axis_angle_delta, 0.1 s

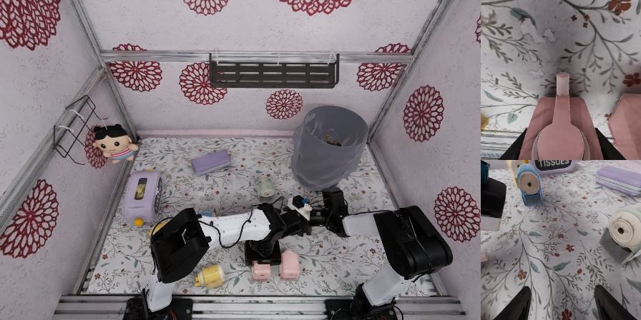R 288 -103 59, 22 87 -43, 97 -25 -2, 64. L 132 -5 53, -14 3 -99, 4 -100 -3, 56. Camera -131 59 879, 65 0 -76, 0 -100 0

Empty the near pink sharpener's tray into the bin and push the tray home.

right gripper: 6.4
left position: 0.1 0.1 0.8; rotation: -0.36 -0.72 -0.60 3.3; gripper: 4.5
